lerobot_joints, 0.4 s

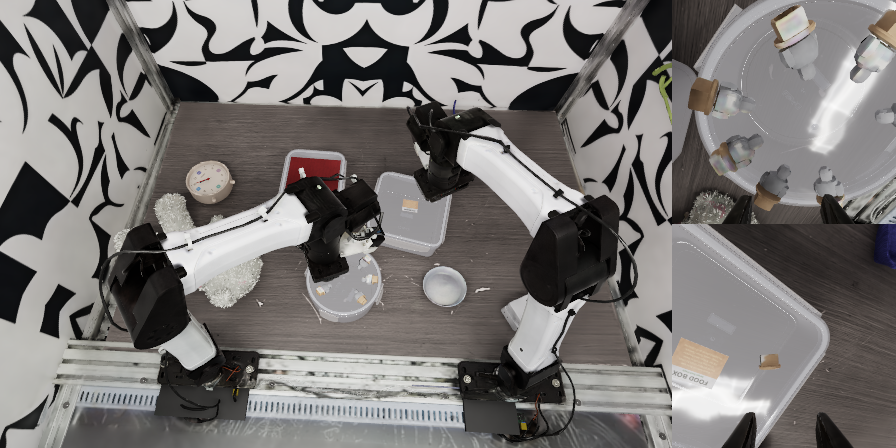R joints 27 110 98 -71 15 2, 367 -167 141, 22 -18 -96, 37 -89 25, 32. L joints -51 95 78 -71 -3 17, 184 73 127, 1 1 -100, -93 -37 -2, 40. Camera -99 29 843, 47 3 -88, 5 -100 -1
{"right_j1.pos": 26.6, "right_j2.pos": 109.5, "right_j3.pos": 97.9, "right_j4.pos": -71.3, "right_j5.pos": 15.4, "right_j6.pos": 2.3, "right_grip.pos": 36, "left_j1.pos": -51.4, "left_j2.pos": 95.0, "left_j3.pos": 78.3, "left_j4.pos": -71.5, "left_j5.pos": -2.9, "left_j6.pos": 17.0, "left_grip.pos": 44}

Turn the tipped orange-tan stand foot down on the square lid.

{"right_j1.pos": 20.5, "right_j2.pos": 126.4, "right_j3.pos": 119.0, "right_j4.pos": -86.6, "right_j5.pos": 0.5, "right_j6.pos": 0.3, "right_grip.pos": 36, "left_j1.pos": -38.8, "left_j2.pos": 104.7, "left_j3.pos": 95.8, "left_j4.pos": -75.7, "left_j5.pos": -6.5, "left_j6.pos": 74.2, "left_grip.pos": 45}
